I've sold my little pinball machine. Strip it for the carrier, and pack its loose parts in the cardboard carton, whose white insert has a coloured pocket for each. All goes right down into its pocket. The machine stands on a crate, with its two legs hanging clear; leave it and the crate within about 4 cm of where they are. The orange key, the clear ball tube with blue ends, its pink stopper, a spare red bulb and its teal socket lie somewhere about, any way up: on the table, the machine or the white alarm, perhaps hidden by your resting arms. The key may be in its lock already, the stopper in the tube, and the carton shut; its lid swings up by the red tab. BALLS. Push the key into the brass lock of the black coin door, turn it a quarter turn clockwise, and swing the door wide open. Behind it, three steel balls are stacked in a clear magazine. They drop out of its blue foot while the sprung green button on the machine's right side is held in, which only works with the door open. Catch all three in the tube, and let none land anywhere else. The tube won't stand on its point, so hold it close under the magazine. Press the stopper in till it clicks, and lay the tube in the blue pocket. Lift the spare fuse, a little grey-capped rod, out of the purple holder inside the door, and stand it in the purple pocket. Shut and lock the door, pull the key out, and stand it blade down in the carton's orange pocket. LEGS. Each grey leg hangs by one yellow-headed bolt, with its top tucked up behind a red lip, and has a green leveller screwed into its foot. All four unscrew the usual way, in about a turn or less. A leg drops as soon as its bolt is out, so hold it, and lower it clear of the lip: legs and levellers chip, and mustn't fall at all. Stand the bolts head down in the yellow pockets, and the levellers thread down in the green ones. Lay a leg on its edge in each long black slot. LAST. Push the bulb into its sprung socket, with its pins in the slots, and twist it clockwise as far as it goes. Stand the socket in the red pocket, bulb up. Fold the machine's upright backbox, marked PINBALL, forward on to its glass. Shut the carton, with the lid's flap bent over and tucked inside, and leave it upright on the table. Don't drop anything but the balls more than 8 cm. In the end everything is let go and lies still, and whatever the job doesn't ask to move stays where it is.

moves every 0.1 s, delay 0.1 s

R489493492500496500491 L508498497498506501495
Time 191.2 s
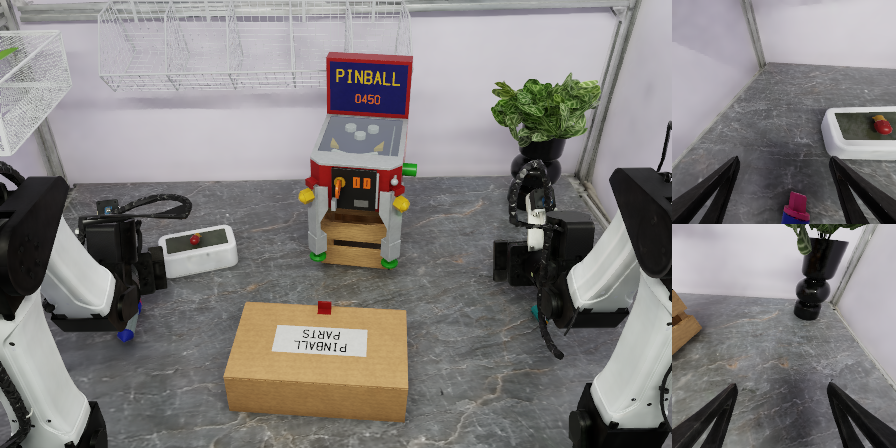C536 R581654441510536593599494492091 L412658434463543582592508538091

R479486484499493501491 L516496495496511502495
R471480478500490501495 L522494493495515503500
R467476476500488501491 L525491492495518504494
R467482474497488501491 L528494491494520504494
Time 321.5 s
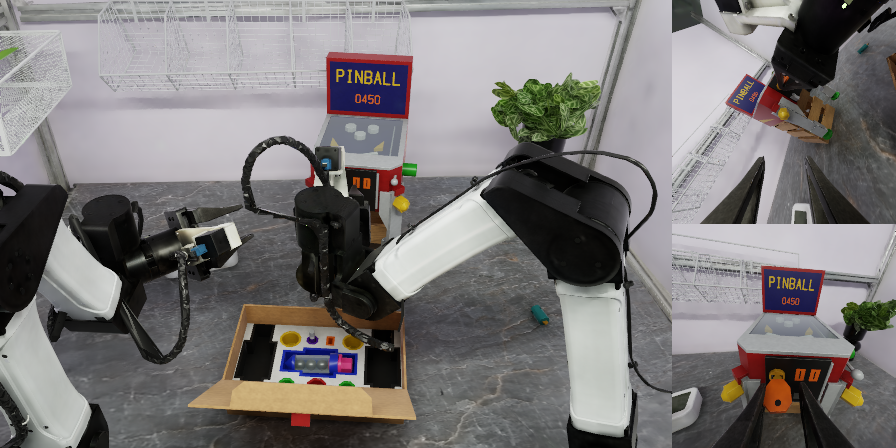C536 R504618432521500598598498479035 L469629422580498560534584458039

R498498501
hold
hold
R499500500500500500479
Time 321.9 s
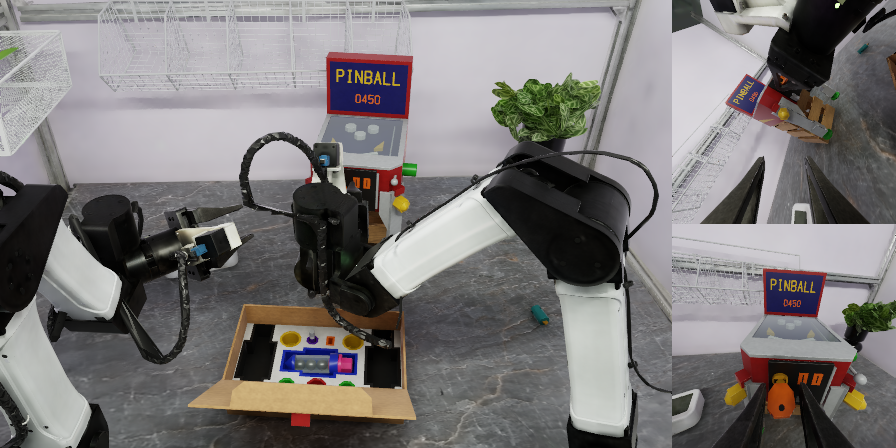C536 R503618432521500598598498479035 L469629422580498560534584458039

R500500500500500500479
R500499500500500500488
R500500500500500500491
R500500500500500500491
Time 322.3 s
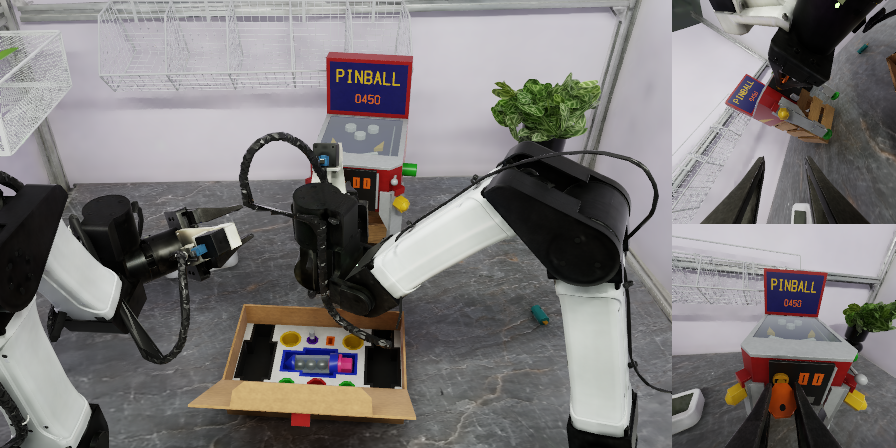C536 R503618432520500598598498480024 L469629422580498560534584458039

R500500500500500500491
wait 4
R500500502500501500490
R500500504500502500490
R500499504497502478490
R500500504493502456490
R500500503489501438490
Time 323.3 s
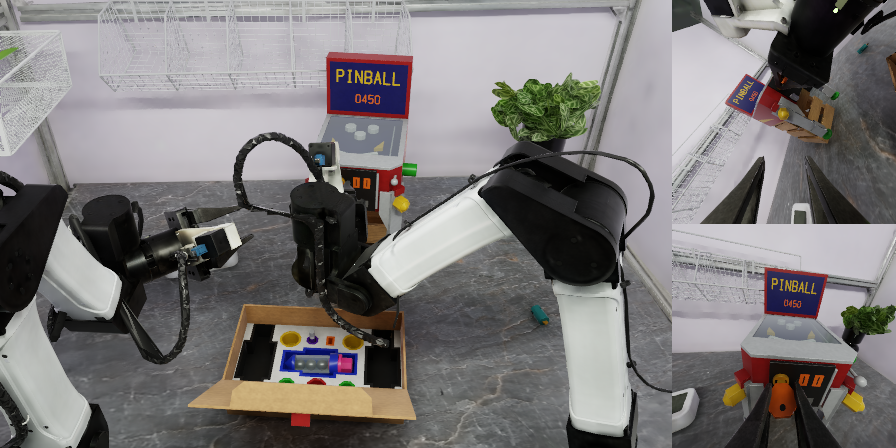C536 R503618432522500598597489478024 L469629422580498560534584458039

R500500503488501429490
R501500503487501424490
R501500502487501422490
R502500502487501421490
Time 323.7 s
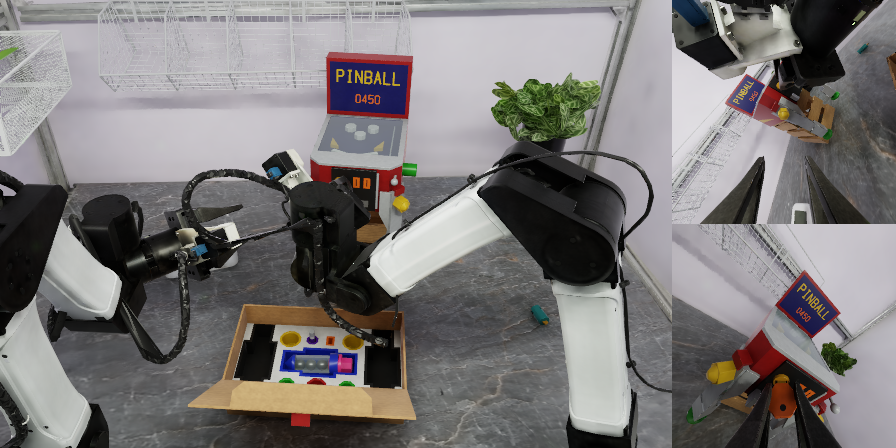C536 R502618433520496598568429483024 L469629422580498560534584458039

R502500502487501420490
R502500502490501442490
R503500502494501465490
R503500502497501483490
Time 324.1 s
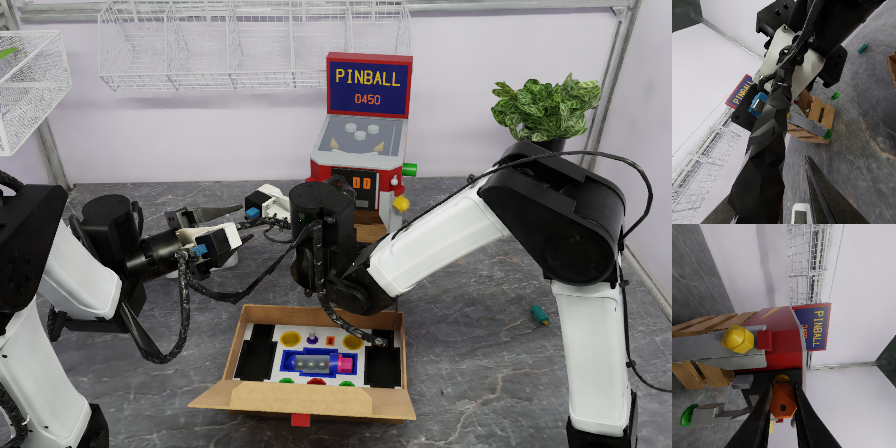C536 R501618433516494599508401493024 L469629422580498560534584458039

R503500502499501491490
R503499502500501496490
R503499502
R503499502
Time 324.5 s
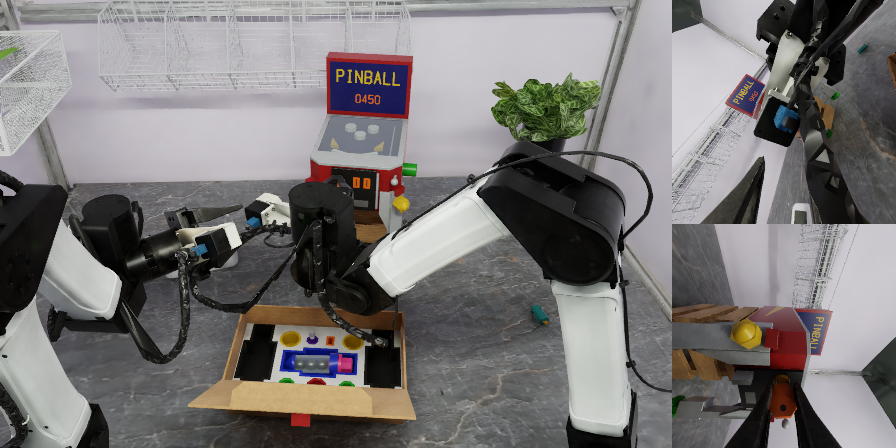C536 R501618433515494599497400495024 L469629422580498560534584458039

R503499502
R503499502
R503499502
R503499502501501505490
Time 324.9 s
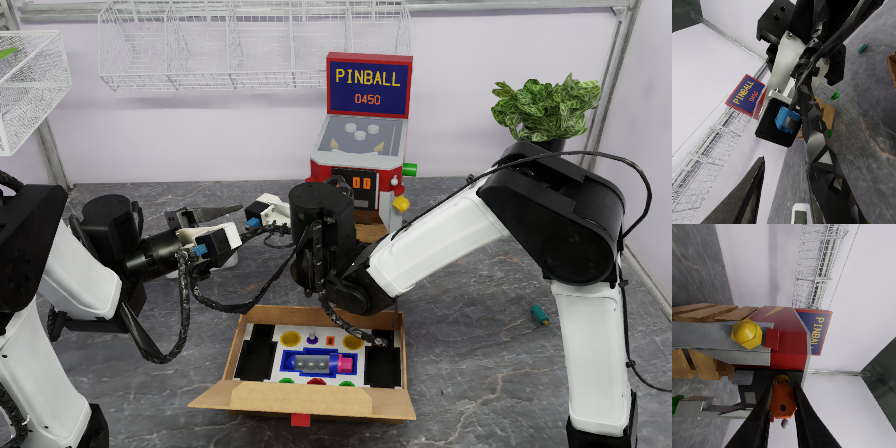C536 R501618433515494599496400495023 L469629422580498560534584458039

R503499502502501509490
R500499495502500509490
R498499490501500508490
R498499489501500506490
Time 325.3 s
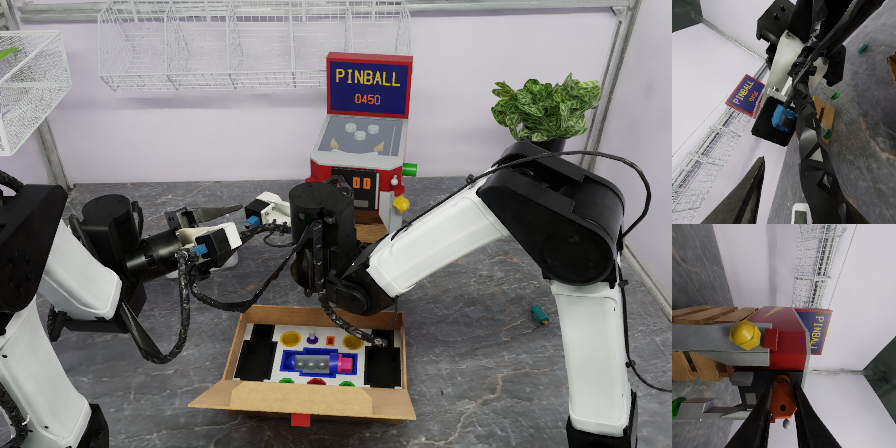C536 R501618433515494599500400494023 L469629422580498560534584458039

R497500486501500505490
R497500484501500504490
R498500482500500504490
R498500480500500504490
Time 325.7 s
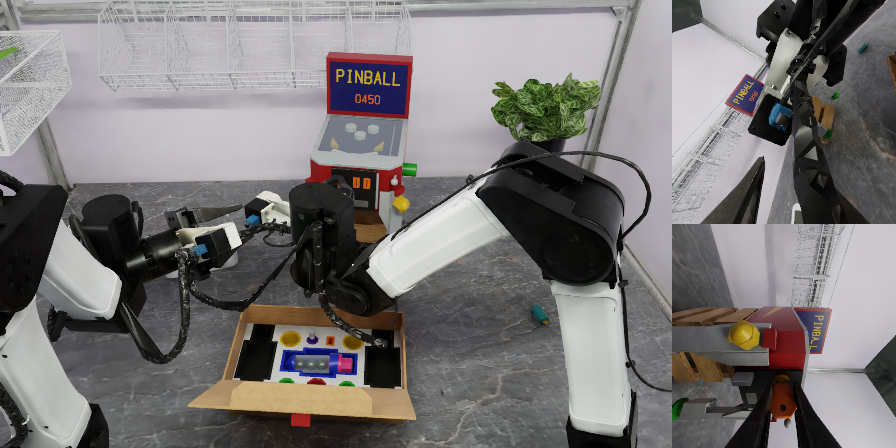C536 R501618432516494599501400494023 L469629422580498560534584458039

R498500479500500503490
R497500478
R498500480
R498500483
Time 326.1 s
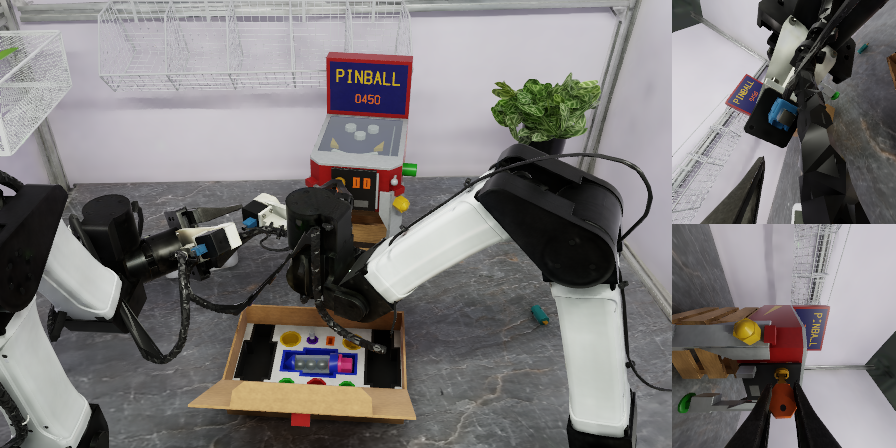C536 R500618430517494598503400493023 L469629422580498560534584458039

R499500486
R499499487
R499499487
R499499487
